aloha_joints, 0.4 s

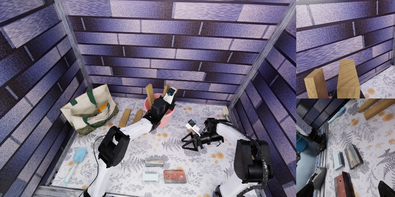R joints -1 96 62 -70 -67 -60, 255 -154 156, -7 92 -38, 74 -21 -64, 87. L joints -41 124 97 31 -7 9, 509 -108 288, 83 -55 8, -54 -83 -16, 18. Camera -115 51 885, 70 -1 -71, -1 -100 1
[-0.720, 2.173, 1.693, 0.549, -0.122, 0.163, 0.19, -0.016, 1.677, 1.083, -1.214, -1.168, -1.049, 0.93]

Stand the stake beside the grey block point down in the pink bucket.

[-0.727, 2.196, 1.661, 0.571, -0.127, 0.181, 0.00, -0.028, 1.719, 1.091, -1.264, -1.231, -1.071, 0.94]
